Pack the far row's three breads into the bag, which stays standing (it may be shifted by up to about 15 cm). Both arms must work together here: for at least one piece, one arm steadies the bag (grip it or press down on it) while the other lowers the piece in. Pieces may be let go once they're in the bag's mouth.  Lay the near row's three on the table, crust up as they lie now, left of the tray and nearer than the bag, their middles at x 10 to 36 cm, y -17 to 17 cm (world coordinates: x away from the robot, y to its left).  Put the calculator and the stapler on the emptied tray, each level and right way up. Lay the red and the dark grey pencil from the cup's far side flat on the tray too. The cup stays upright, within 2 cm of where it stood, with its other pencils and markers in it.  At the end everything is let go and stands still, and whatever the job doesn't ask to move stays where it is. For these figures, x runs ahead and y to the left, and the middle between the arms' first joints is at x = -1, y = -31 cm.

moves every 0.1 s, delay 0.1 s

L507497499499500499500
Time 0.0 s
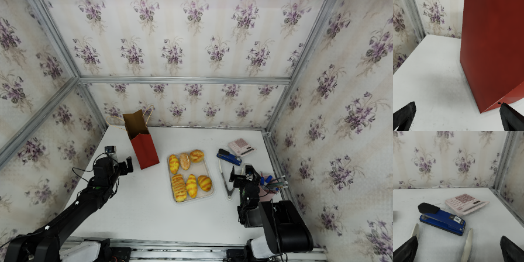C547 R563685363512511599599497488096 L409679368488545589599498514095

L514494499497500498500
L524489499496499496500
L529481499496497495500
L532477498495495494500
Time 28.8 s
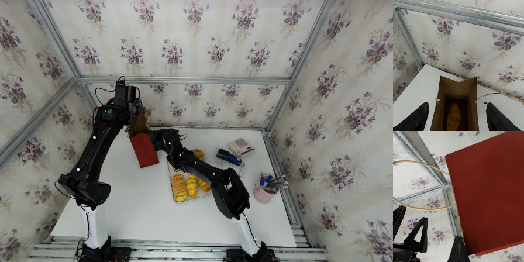C547 R445651391427507568484595473000 L425627407474552581594496533064

R521447481508499509500 L512518474491500503500
R528443476508499509500 L515508464494499503500
R535441472508500509500 L515496457497499502500
R540438470509501509500 L514491455
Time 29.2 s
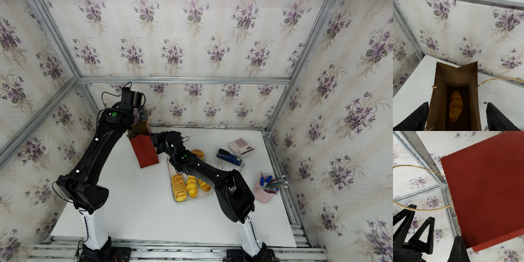C547 R449652385427511567486594470000 L431631398475557578595500530064

R532436479511501510500 L506495469499497502500
R522430489513501513500 L500504483497497503500
R514424497516501515500 L496510494496497504500
R512425497516501515500 L495514498495497504500
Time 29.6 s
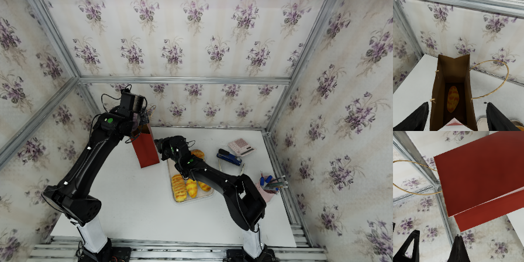C547 R454655380427517566490593466000 L434627391477555580596497530064

R512425498516501515500 L495512498495497504500
R512424498516501515500 L495510498496498504500
R510426497516501515500 L496509498496498503500
R509434497514501514500 L499508499497499502500
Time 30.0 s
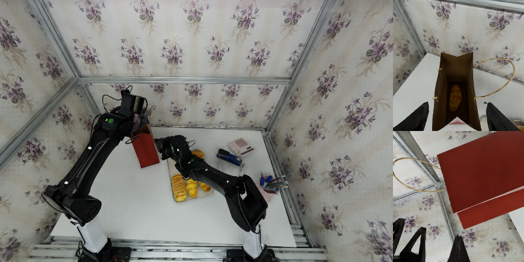C547 R455651379426514566488594468000 L433628390474556579595499531064

R520451493512504507500 L507507489497501502500
R530471489508507500500 L515506480497502501500
R529488489505507496500 L515504479498502501500
R533504490502509490500 L518496474500504499500
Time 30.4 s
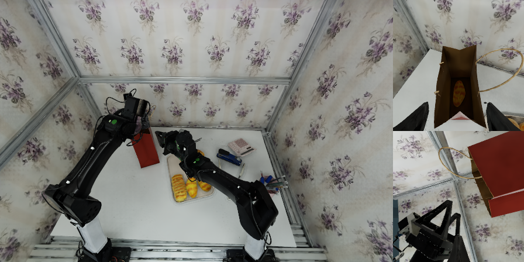C547 R462633374428500569481596480000 L436633387473559576595505530064

R536517492500512485500 L517492473501504499500
R533526493497512484500 L515493476501504499500
R536524493497513482500 L520500478499506499500
R539523493498514481500 L528509480497509500500
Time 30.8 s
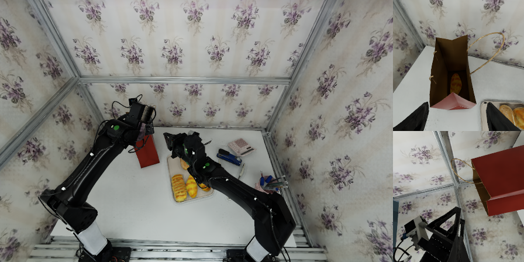C547 R472632370434506575489598482000 L442633380477560577597505525064

R535525494498513482500 L527511483497509500500
R536526494497514481500 L530514488496512500500
R536526495497514480500 L532515492495514499500
R535528494496513480500 L534515495496515499500
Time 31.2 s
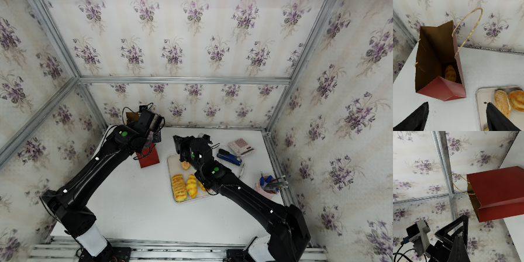C547 R484633366445514582500598483000 L451640375482564574598510515064

R537527492496513479500 L538517498496517498500
R538527492496513479500 L542521501495519499500
R537528492496513479500 L542522503495519499500
R537528492495512478500 L543525506494519499530
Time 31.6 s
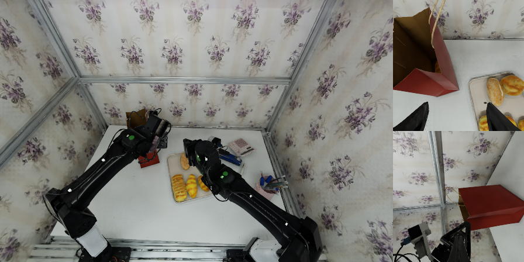C547 R495634362457522588512597481000 L460645373492568573599510501064

R538528492495512478500 L545532508493520499530
R538528492495512478500 L545533508493520500516
R538527490494512478500 L545534509494521499500
R538527490494511477500 L545533509494521499500
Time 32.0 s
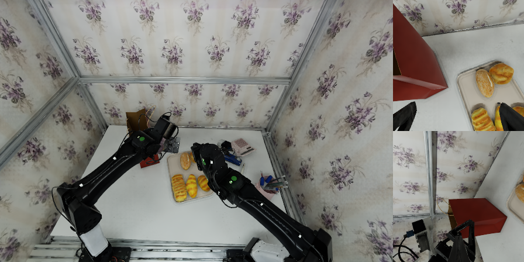C547 R504636359468529590523595478000 L469654374501573568598512486093

R538527491494511477500 L545532510495521498500
R540526490494511476540 L545533511495522498500
R541526489493511476540 L545534512495523498500
R539525490493511476540 L541531511496521498500
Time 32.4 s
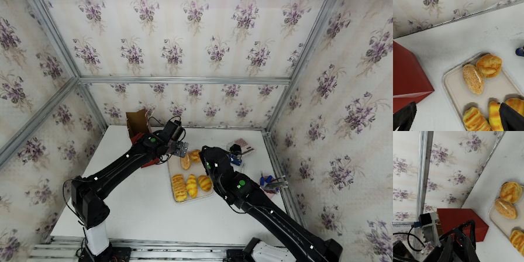C547 R514637355481536591536589472027 L479664376511578562595511469093

R543525489492511475531 L539532513496523497500
R546524488491511474524 L537532514497524496500
R540521490492510477509 L532523513498522495500
R542519488492510476500 L528525515498523495500
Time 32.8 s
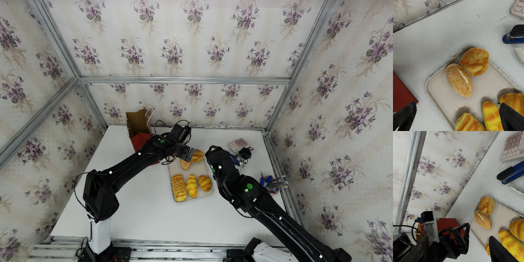C547 R527641350498544590550579463070 L489677378523582552586508449094

R544518487492510475500 L523528518498524495500
R538515490493509478500 L520522517499521495500
R540514489492508477500 L521524518500522494500
R542515488491508476500 L525523519500523493500
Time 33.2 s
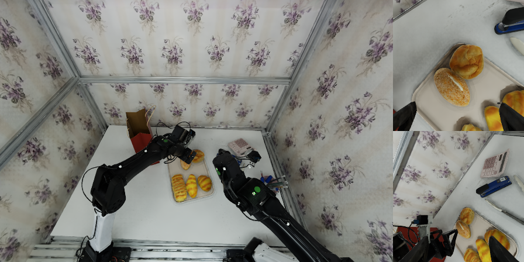C547 R538642346511548587559568455070 L492688381531585543576505436094

R538514489491508478500 L524517519501521492500
R540513487491508476500 L524520519501519493500
R543514486489508474500 L524522517501517494500
R537512488491507478500 L523515514502514494500
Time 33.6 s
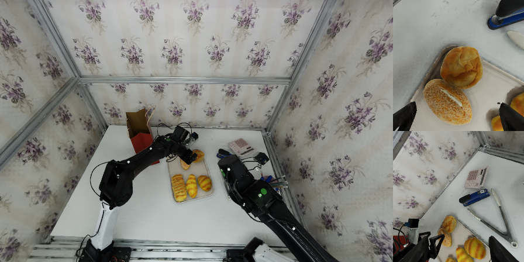C547 R548644342525551583566554447070 L496697386539585536566502425094

R540512487489507476500 L522513513502510494500
R542514485488507475500 L520512512502507494500
R536514488489506477500 L518505512503505494500
R537515487488506477500 L514502509502505495500
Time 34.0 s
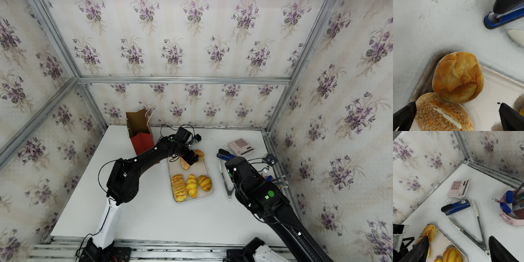C547 R558644338536551578569541441070 L499702388541584534562501422094

R536514487487506477500 L512498505502505495500
R534514488487506478500 L511495504502505495500
R530513489488505479500 L510497503502504496500
R526512491489504481500 L510497503501504496500
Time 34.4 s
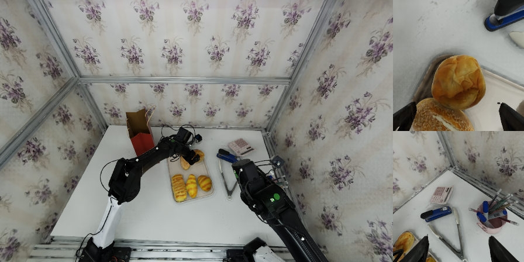C547 R567646334547551572571525435070 L500703389542584534562501421094

R524511492490504483500 L509497503501503496500
R520509493491503485500 L506499502501503497500
R516509495492503487500 L503501500
R514509496493503488500
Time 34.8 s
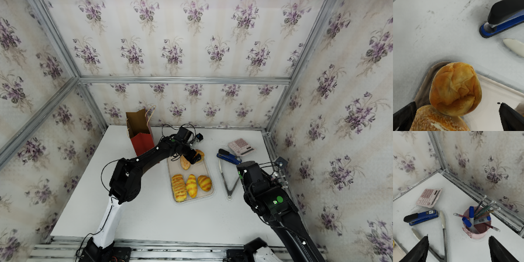C547 R573646332554550568572514432070 L503701390547582534559500419094

R513509497493503489500 L499503499
R513508497494503489500 L498504499
R513507497494503489500 L498504499
R512507498495503490500 L498504499
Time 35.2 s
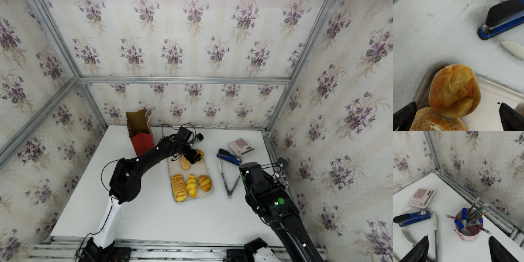C547 R576647330558549565572507431070 L503701390548581534558500419094

R509506500496503492500 L498504499
R506506501496503493500 L498504499
R504506502497503494500 L498503499
R504505501497503495500 L498502500
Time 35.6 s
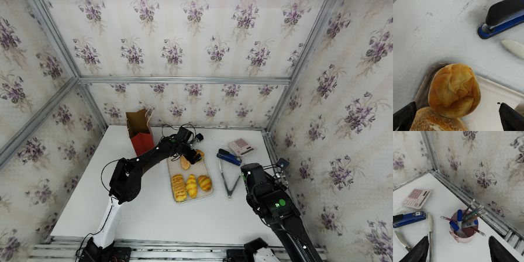C547 R578647330560548564572504431070 L503702389547581533558499419094

R504505501498502495500
R504505501497502495500
R503505501498502496500
R502503501499502497500
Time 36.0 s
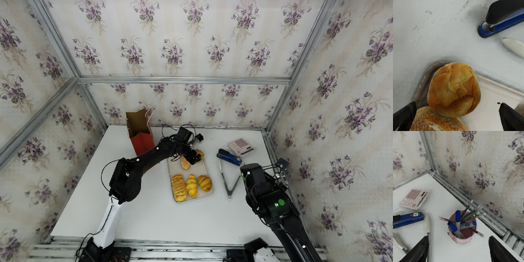C547 R578648329562547563571501430070 L503702389547582533558499419094

R501503501
hold
hold
hold
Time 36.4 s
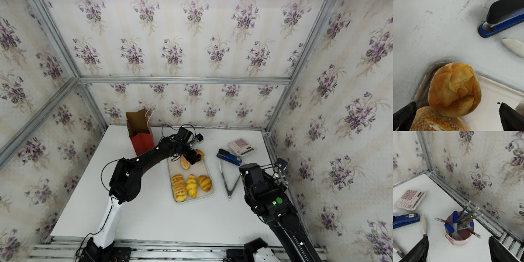C547 R579648330564546562570499429070 L503702389547582533559499419094

hold
L501505502500495500500
L502511505500491501500
L504518509500489500500
L508523510500488500500
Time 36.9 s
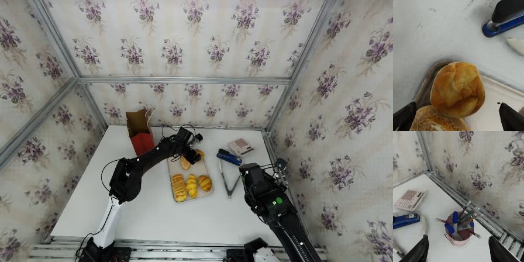C547 R579648330564546562570499429070 L502705391544582536563500422094

L511523512500491499500
L515519512501494499500
L517510512502496498500
L515502511503497498500
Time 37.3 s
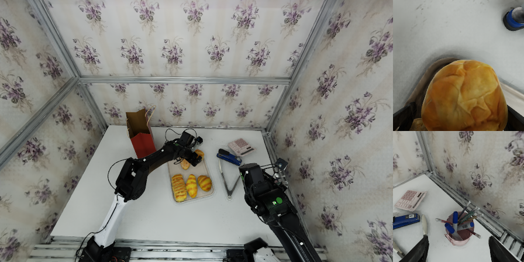C547 R579648330564546562570499428070 L503714394540584537568500427094

L511498506502498498500
L509496503
L508494501501499498495
L508494502501499498495
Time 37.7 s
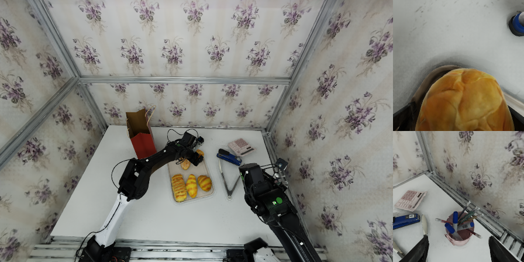C547 R579648330564546562570499428070 L504716396540583539569500428093

L508494501501499498490
L508495501501500498490
L507495500501500499490
L505496500501500499490
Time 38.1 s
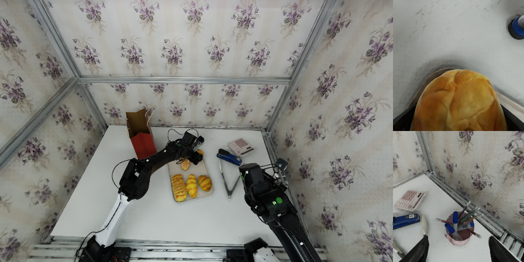C547 R579648330564546562570499428070 L505715396540583539569500428080

L503483500501500499490
L501472500500500500490
L497452498501498500490
L492440495501496500495
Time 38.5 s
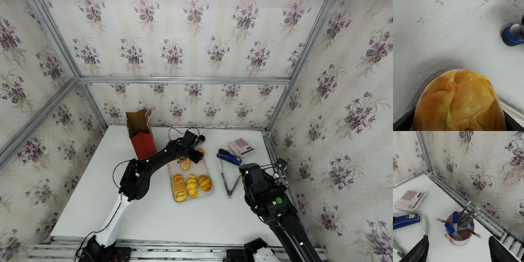C547 R579648330564546562570499428070 L507710397541582540570500428072

L481435487500490501495
L474422482501485500495
L479427486503488499505
L474424485506484498500
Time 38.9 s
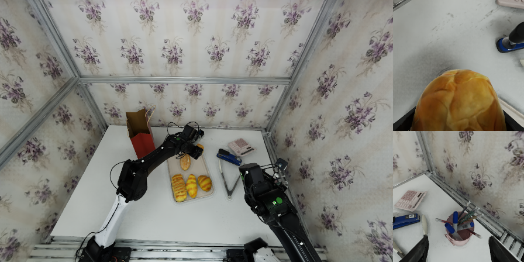C547 R579648330564546562570499428070 L504697395537583543575500434072

L467432481505480499500
L458435476503475501500
L453430474504473500500
L449428473505471500500
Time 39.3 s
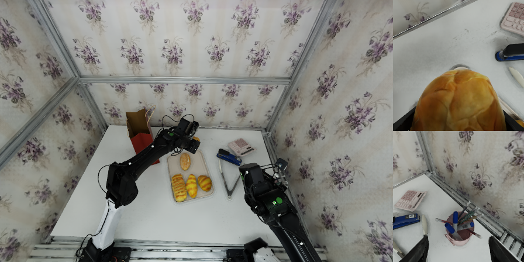C547 R579648330564546562570499428070 L496676391528579554587502451072

L444431471504470500500
L441439470504469501500
L439444469504469501500
L441451470505472501500
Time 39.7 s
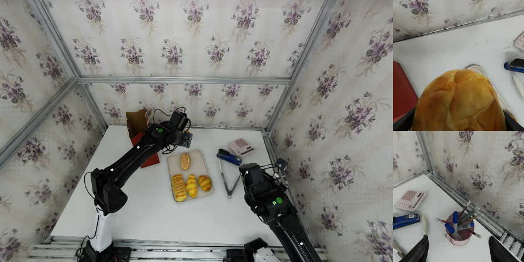C547 R579648330564546562570499428070 L483659385512577563597503477072

L443455471506474501500
L449462475506478501500
L448470476506479501500
L447477477506479501500
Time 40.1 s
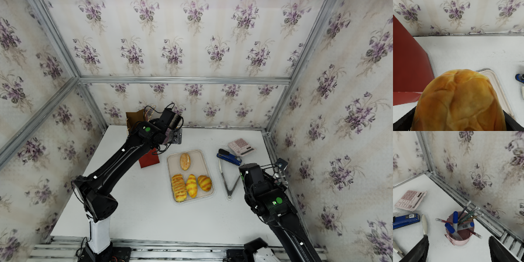C547 R579648330564546562570499428070 L470647380499573568600502499072

L448480477506480501500
L449478483506483501500
L451479488505486501500
L455482492504489501500
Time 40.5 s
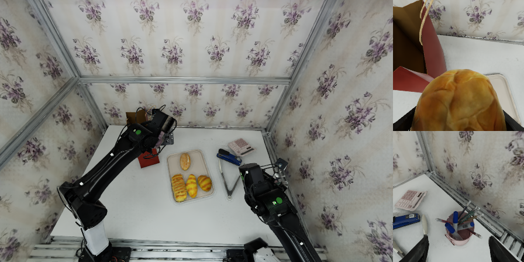C547 R579649330564546562570499428070 L459644376490570570599501514072

L461486492503491502500
L468489491502494502500
L476489491502495502500
L478489492502497502500
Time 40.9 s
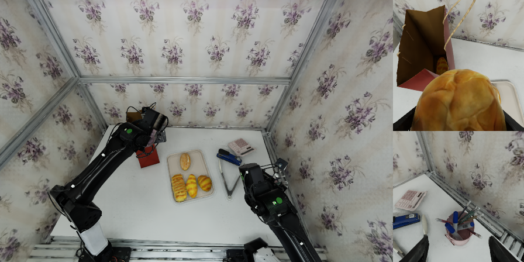C547 R579648330564546562570499428070 L452642376485570570598501519072

L478489493502497502500
L477489494502498502500
L477488495502498501500
L479488495
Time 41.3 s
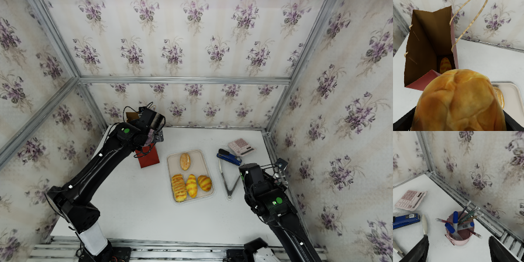C547 R579649330564546562570499428070 L449642377484570570598501521072

L482489495
L486489494
L489490493
L491490493
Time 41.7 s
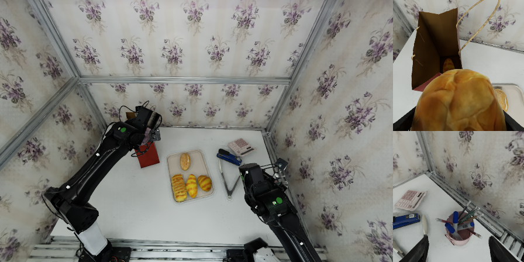C547 R579649330564546562570499428070 L447642377483570570597502522072

L491490493
L491490493
L490490493
L492490494
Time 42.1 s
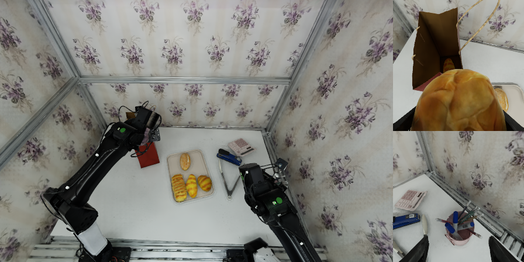C547 R579649330564546562570499428070 L446642377483569570598502522072

L495493497
L498499500
L500503501
L500503501
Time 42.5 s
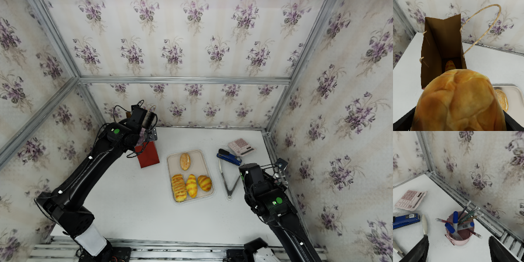C547 R579649330564546562570499428070 L444639375483568572598501522072

L500502501
L500502501
L500502501
L500502501
L501502501
L501502501
L501502501
L501502501
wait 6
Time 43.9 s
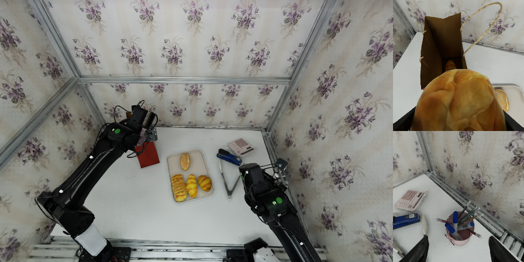C547 R579649330564546562570499428070 L444639376483568571598502522072

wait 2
L494500508
L487500516501501501500
L479501527
L476499534
L483498529502504500500
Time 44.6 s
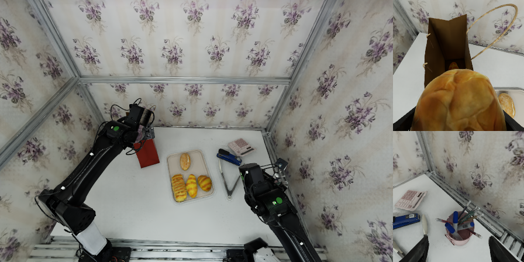C547 R579649330564546562570499428070 L439641380481569570597503524072

L487496531502505499500
L487494533502505499500
L491492529503505499500
L491497529502504500500
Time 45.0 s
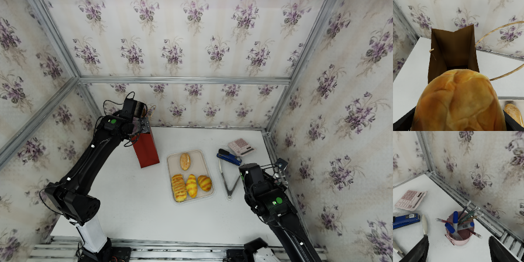C547 R579649330564546562570499428070 L432642392482568570597502523072

L493500528501504500500
L494505529502503499500
L492514526
L495520518
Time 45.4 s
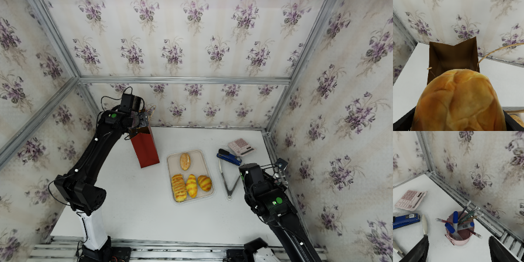C547 R579649330564546562570499428070 L429644400482569571597502522072

L498522515501503500500
L500520512502503500500
L500512510503502499500
L500501508504502499517
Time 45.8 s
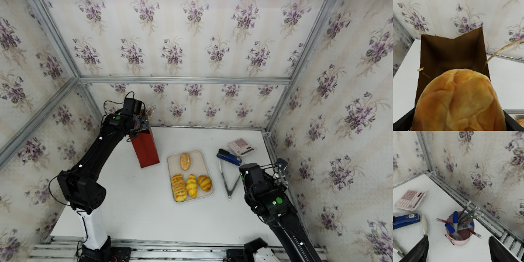C547 R579649330564546562570499428070 L428654403483571568598504521072

L500492506505501499517
L500492503504501499511
hold
L500500498
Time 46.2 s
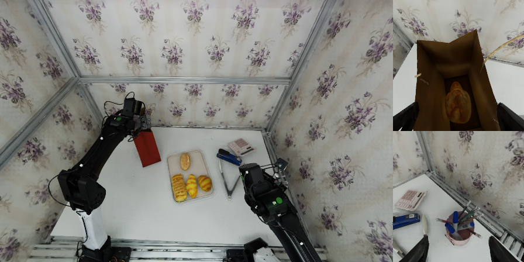C547 R579649330564546562570499428070 L428652405483567572598503520088

L500500498
L500500498
L503490490
L505480482
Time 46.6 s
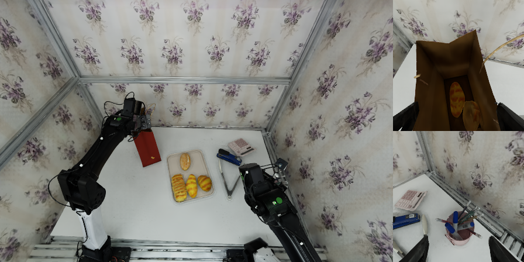C547 R579649330564546562570499428070 L428652405483567572598502520088

L510469468
L515458456
L518456449
L517459448
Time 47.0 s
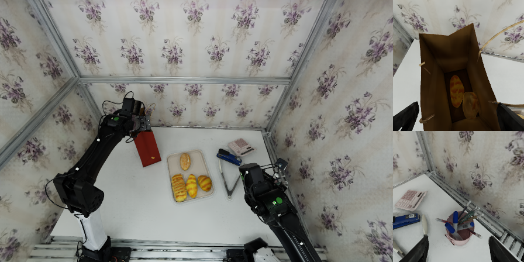C547 R579649330564546562570499428070 L432646396486570570598501518088

L512468449502498501500
L504483465500497502500
L510497471498497502500
L519506472497497502500
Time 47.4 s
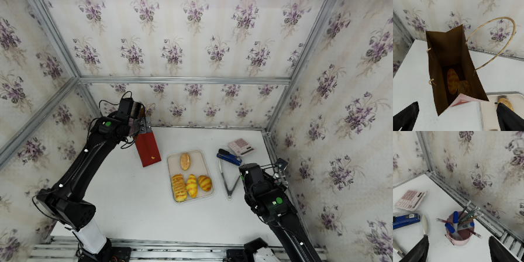C547 R579649330564546562570499428070 L436637385488568573598499517088

L523509470497498502500
L529508474498499501500
L528508480499498500500
L529511485499497500500
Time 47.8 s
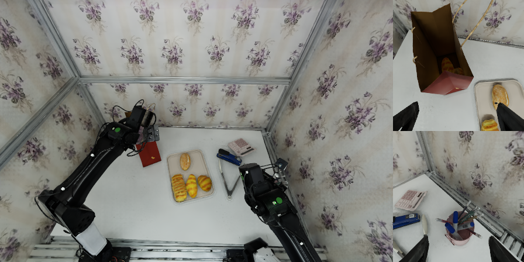C547 R579649330564546562570499428070 L446643377489571569599501515088

L518509491499496501500
L520515495498497501500
L524523499497497502500
L530529500496498502500
